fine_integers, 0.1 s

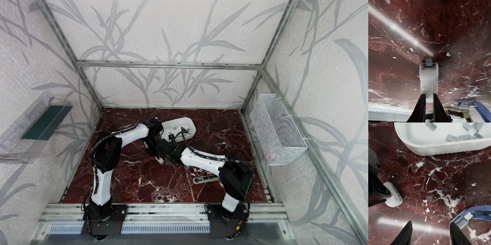R 269 -32 108, 49 5 -87, 19 -98 5, 47. L 290 66 46, -26 -26 -93, 70 -71 0, 11. Camera -130 -64 901, 63 -2 -78, -1 -100 3
26873,-3154,10771,-30181,-3145,-8045,4743,29020,6619,4561,27292,11231,-5226,1077

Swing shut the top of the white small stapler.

27702,-5590,11914,-30983,139,-6340,4832,28150,6981,3357,27454,11382,-5525,980
